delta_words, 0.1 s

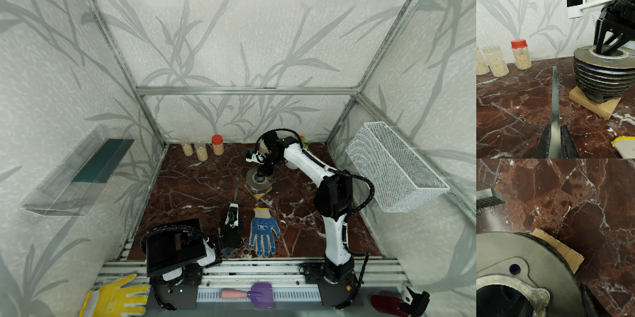R 113 670 470, -36 93 10, 33 2 95, 43. L -18 686 286, 11 11 99, 99 5 -12, 8. Camera 798, 0 77 64, 100 0 0

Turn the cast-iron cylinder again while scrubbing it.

R right 15 down 10 tipnear 1 cw 10 tipright 3 close 43 L right 1 up 11 away 4 tipaway 1 cw 1 tipright 3 close 8
